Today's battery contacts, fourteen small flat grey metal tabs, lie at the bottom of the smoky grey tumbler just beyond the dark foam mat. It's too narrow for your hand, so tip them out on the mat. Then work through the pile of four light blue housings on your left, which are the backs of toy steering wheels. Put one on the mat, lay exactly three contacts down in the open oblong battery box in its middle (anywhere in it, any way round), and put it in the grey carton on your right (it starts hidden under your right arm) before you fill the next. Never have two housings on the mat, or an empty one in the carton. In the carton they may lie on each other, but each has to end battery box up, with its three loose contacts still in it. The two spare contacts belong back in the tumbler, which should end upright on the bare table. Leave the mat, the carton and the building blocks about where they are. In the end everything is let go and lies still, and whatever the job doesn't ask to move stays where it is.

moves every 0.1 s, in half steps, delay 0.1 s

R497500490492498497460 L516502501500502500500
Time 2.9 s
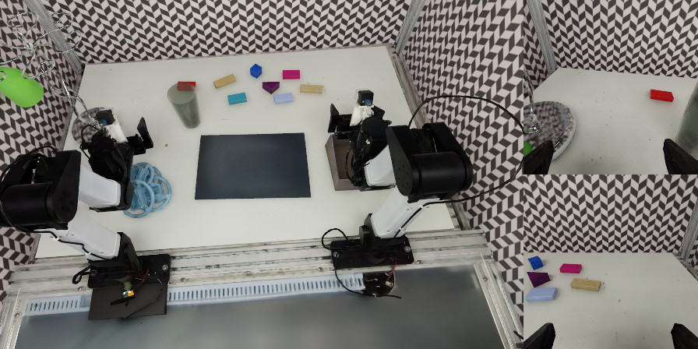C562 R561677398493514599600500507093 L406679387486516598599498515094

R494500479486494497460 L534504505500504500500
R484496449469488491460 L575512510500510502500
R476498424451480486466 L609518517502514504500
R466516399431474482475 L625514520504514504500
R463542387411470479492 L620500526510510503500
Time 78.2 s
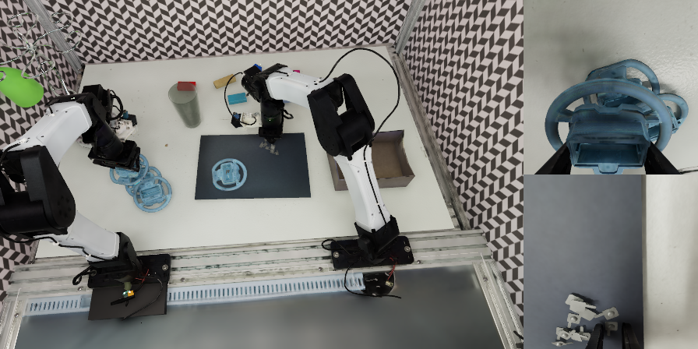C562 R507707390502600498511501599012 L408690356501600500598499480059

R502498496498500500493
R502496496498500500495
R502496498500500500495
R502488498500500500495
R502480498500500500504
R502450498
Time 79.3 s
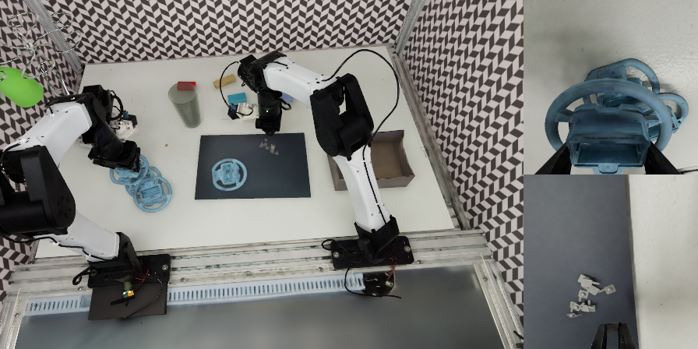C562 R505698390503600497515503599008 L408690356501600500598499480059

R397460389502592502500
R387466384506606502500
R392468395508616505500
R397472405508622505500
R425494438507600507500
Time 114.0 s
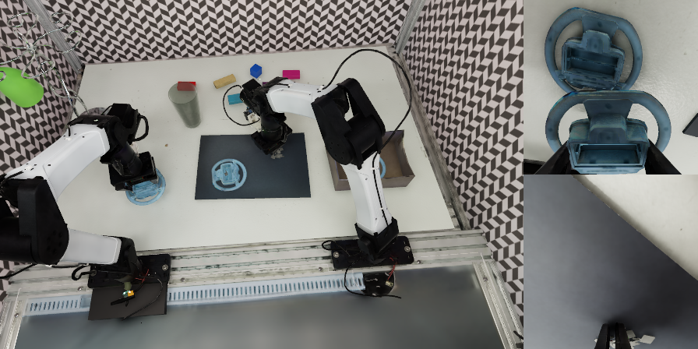C562 R508707378500600498578501562003 L421692345500600500595500531059

R531480460
R529466464
R522454472
R516444481
R507444491506500504500
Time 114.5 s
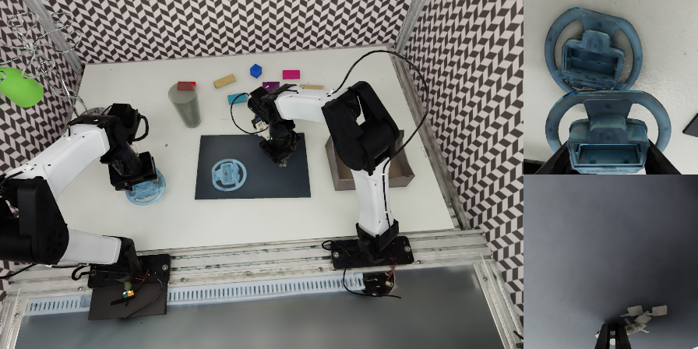C562 R513706371502600495578501562003 L421692345500600500595500531059

R504452494506500504500
R502464496
R502470498
R502474498
R500474500
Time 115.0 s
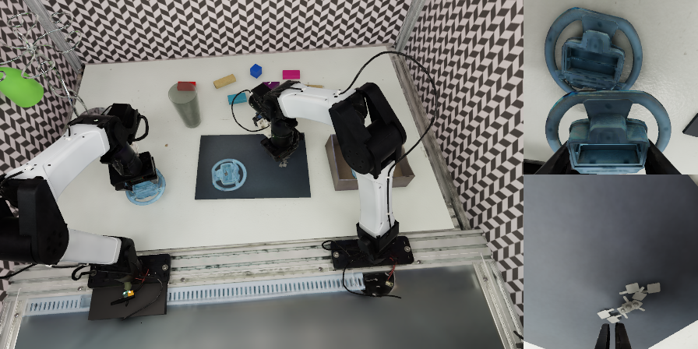C562 R514702370502600495578501562003 L421692345500600500595500531059

R500474502506500504500
R500474502506500504500
R500476502
R500484500
R500496500
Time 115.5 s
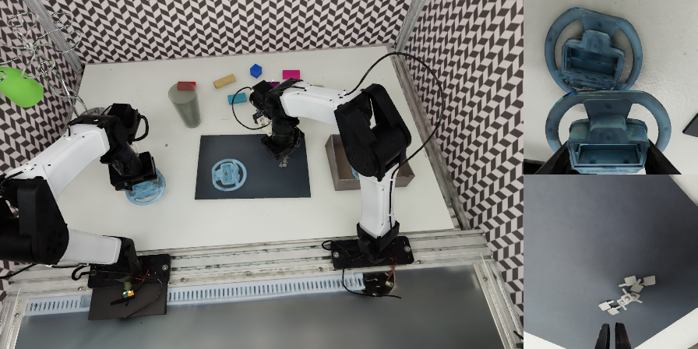C562 R514699370500600498578501562003 L421692345500600500595500531059

hold
hold
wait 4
R502502502498510498525
R501502506498522498525
R505500514500550498513
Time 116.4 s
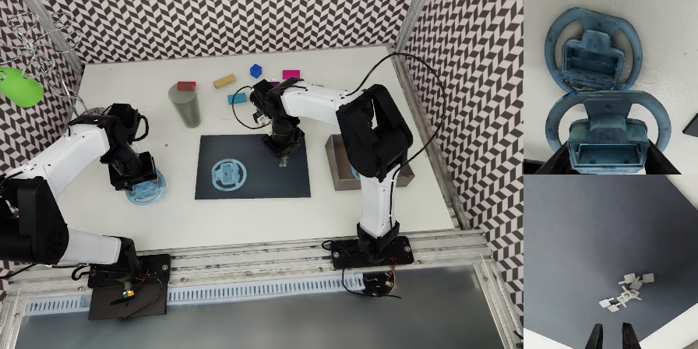C562 R514699370500600498579501561021 L421692345500600500595500531059

R506500525500574500500
R505498535500596500500
R507498541500610500500
R509502541500618500500
R509502537498622500500
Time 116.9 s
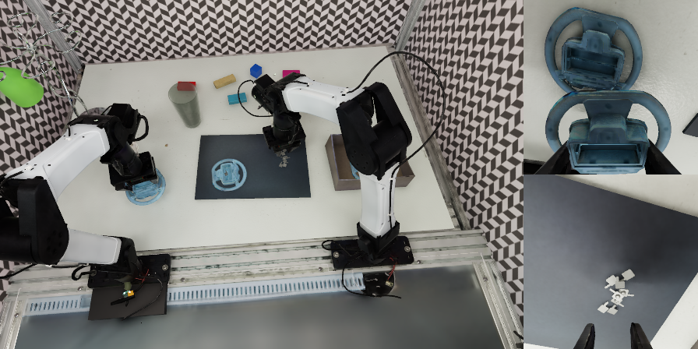C562 R515698373500600499598501521027 L421692345500600500595500531059

R509504533498618498500
R507506535498614500500
R508518529498596500500
R508528525498582498500
R504534518498556498500
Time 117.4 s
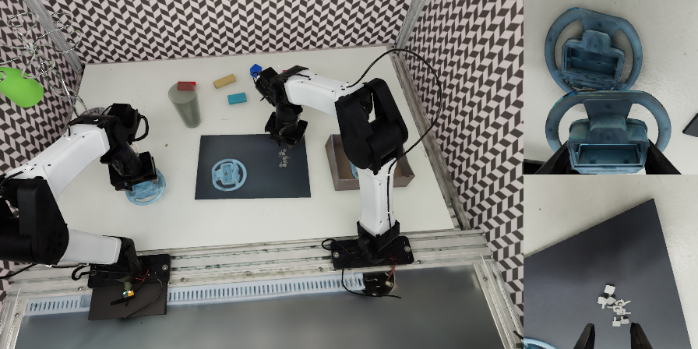C562 R517698377500600499591500458027 L421692345500600500595500531059

R499534516500534500500
R499526516502520500500
R499520514502512500500
R501518510500508500500
R503518508498506500500
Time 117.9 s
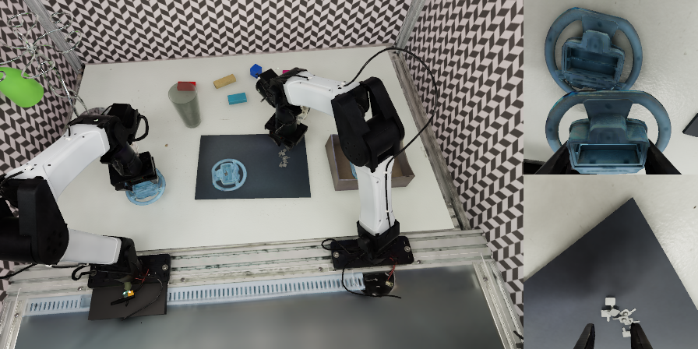C562 R516700378500600499583500444027 L421692345500600500595500531059

R505518506498506498500
R505518506498506498500
R504516504
R502508504
hold
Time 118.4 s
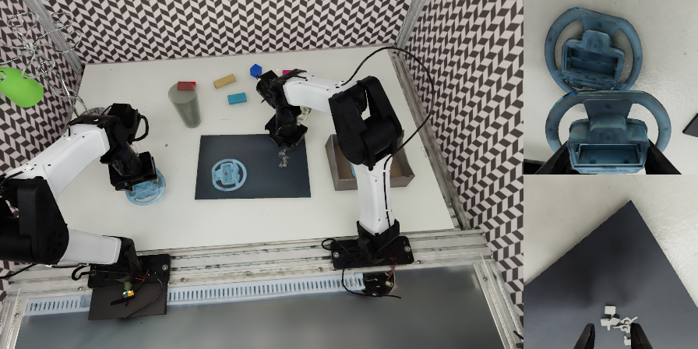C562 R517703379500600498581499442027 L421692345500600500595500531059

hold
hold
R502506500
R502510500
R502518498
R504522498
